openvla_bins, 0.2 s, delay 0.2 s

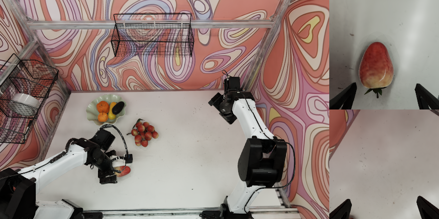R 268 6 894, 2 18 98, 69 71 -14, 95. L -225 281 837, 24 61 76, 20 73 -65, 88. Camera 883, -1 -63 -78

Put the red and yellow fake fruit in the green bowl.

128 128 128 128 128 128 253 129 129 130 129 127 128 221
